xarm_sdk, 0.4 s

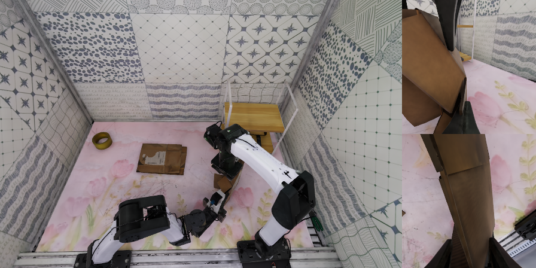R 243 -174 187, 1 -9 -100, -71 -70 5, 43. L 187 -177 114, 67 -74 1, -74 -67 1, 2. Camera -133 -28 888, 64 -7 -76, -7 -100 2
right.set_servo_cartesian([242.7, -173.8, 187.1, 177.1, -4.0, -45.2])
right.set_gripper_position(396)
left.set_servo_cartesian([186.7, -176.7, 114.3, 56.1, -89.1, 76.0])
left.set_gripper_position(16)

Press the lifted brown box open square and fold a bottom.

right.set_servo_cartesian([256.3, -162.9, 187.6, 179.6, -4.9, -45.5])
right.set_gripper_position(402)
left.set_servo_cartesian([187.1, -176.2, 114.3, 52.3, -89.0, 80.0])
left.set_gripper_position(5)
